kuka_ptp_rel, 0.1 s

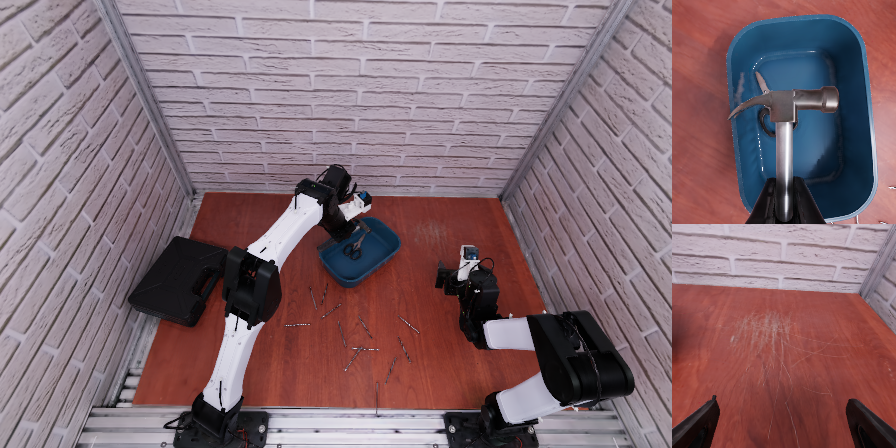R joints 6 89 20 49 10 -1, 389 -298 93, 93 -9 -35, -7 -99 9, 89. L joints -28 132 129 -65 12 26, 462 26 141, 23 -35 -91, -83 -56 1, 11. Camera -106 74 887, 63 -2 -78, 0 -100 3

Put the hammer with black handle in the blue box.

L: PTP_REL {A1 -0.63, A2 1.48, A3 2.59, A4 -1.16, A5 -0.21, A6 -0.64}
L: GRIP(0.0)
